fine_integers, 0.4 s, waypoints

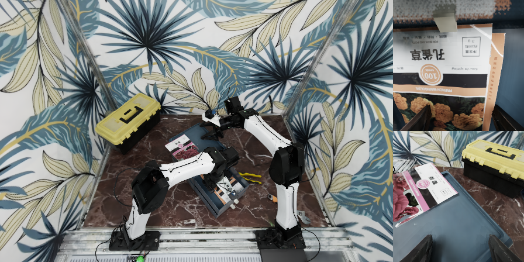R 415 18 236, -3 89 -45, 100 6 4, 71. L 210 -51 100, 0 -16 -99, -60 79 -13, 71. Camera -114 62 894, 63 -2 -78, -1 -100 1
41518,1774,23631,-14812,-16089,-9557,7134,21015,-5085,10036,9685,-29266,2344,7117

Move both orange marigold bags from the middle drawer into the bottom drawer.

41921,1628,22146,-15193,-15877,-9118,7146,22717,-6907,10029,9690,-29561,2979,7166
